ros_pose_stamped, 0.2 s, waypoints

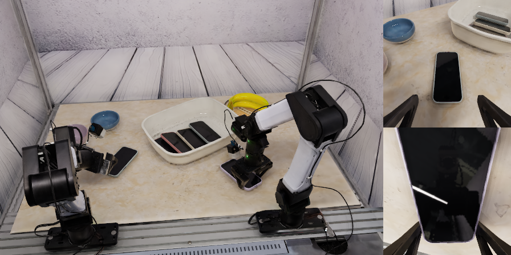R 184 -225 20, 0 1 -100, 50 -87 -1, 75. L 268 268 88, 70 -42 -58, -51 -86 2, 86. Camera -614 38 865, 79 -6 -60, -9 -100 -1
right_pose: {position: {x: 0.1837, y: -0.2251, z: 0.0203}, orientation: {x: -0.967, y: -0.257, z: -0.002, w: 0.004}}
right_gripper: {position: 0.0751}
left_pose: {position: {x: 0.2677, y: 0.2680, z: 0.0884}, orientation: {x: 0.859, y: -0.230, z: 0.439, w: 0.127}}
left_gripper: {position: 0.0862}

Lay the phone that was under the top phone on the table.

right_pose: {position: {x: 0.1874, y: -0.2238, z: 0.0213}, orientation: {x: -0.967, y: -0.256, z: -0.011, w: 0.008}}
right_gripper: {position: 0.0342}
left_pose: {position: {x: 0.2677, y: 0.2680, z: 0.0883}, orientation: {x: 0.860, y: -0.230, z: 0.438, w: 0.128}}
left_gripper: {position: 0.0872}
